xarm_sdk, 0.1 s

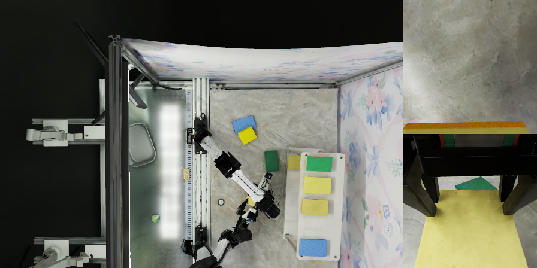R 265 -39 129, 42 87 -25, 90 -43 -1, 55. L 297 29 132, 5 11 -99, 91 -42 0, 55. Camera 5 357 2005, 0 -2 -100, 100 0 0
right.set_servo_cartesian([265.3, -39.1, 129.0, -178.8, -75.3, 63.1])
right.set_gripper_position(507)
left.set_servo_cartesian([297.4, 29.3, 132.0, 180.0, -7.1, 65.0])
left.set_gripper_position(505)

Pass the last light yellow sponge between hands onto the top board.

right.set_servo_cartesian([265.5, -38.9, 128.7, -178.7, -75.1, 63.0])
right.set_gripper_position(133)
left.set_gripper_position(850)
